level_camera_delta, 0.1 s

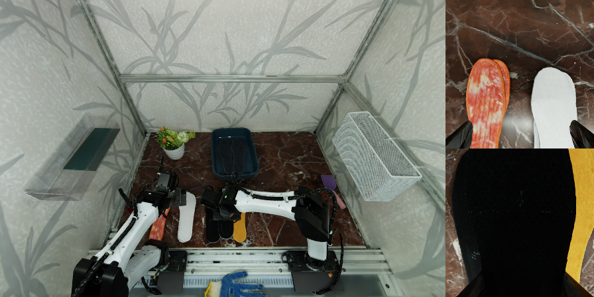R 15 805 290, -2 98 20, 100 2 0, 67. L -229 773 350, -9 89 44, 99 5 12, 93. Camera 878, 0 77 64, 100 0 0

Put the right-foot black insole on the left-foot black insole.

R471500496500499499486 L501485519493512494501
